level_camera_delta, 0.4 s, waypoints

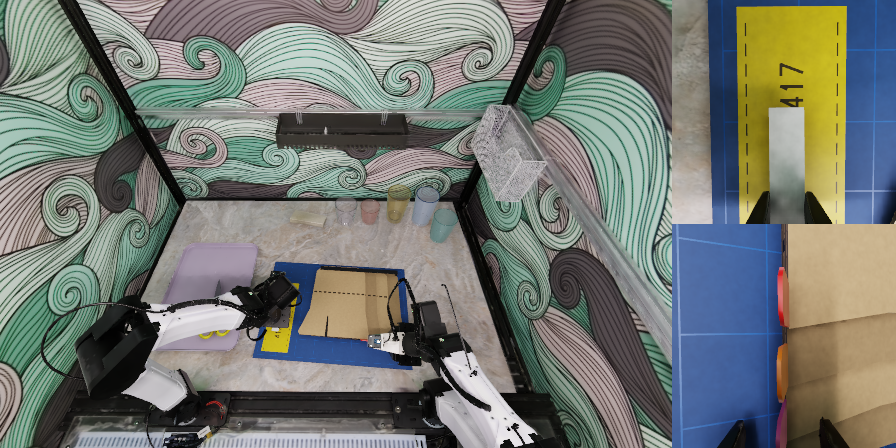R 150 853 287, -40 85 33, 6 -33 94, 43. L -176 844 366, 2 92 40, 100 1 -7, 18. Camera 887, 0 76 65, 100 0 0

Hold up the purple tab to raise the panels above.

R501501500500500500499 L501508501502501499494
